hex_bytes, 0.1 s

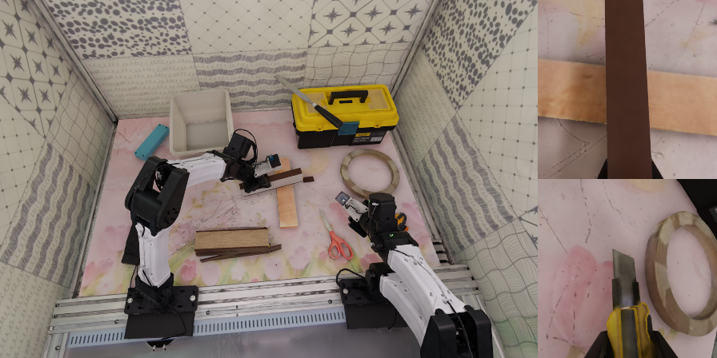R 286 851 408, -4 70 72, 63 -54 56, 33. L -6 867 516, 63 76 14, 22 1 -98, 22. Camera 920, 0 85 52, 100 0 0

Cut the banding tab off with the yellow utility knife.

7D27E57EC8858398AAFFF800800800800800800FFF
